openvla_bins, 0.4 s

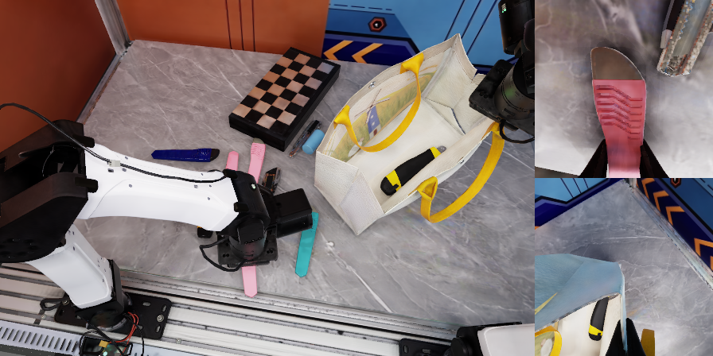R 368 -103 559, 39 4 92, 73 59 -33, 4. L -39 152 704, -4 45 89, 99 -7 8, 29. Camera 687, 0 -56 -83

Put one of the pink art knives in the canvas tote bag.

128 128 128 128 128 128 0 136 74 76 142 155 126 0
